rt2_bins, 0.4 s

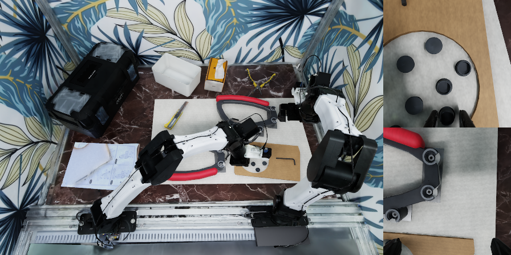R 346 -401 129, 32 -1 -95, -5 -100 -1, 92. L 207 -220 25, -14 -46 -88, -97 26 2, 24. Camera -114 6 887, 49 -1 -87, -4 -100 -1

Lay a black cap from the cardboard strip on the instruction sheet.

0 128 128 128 128 128 128 0 128 129 128 128 128 128 193
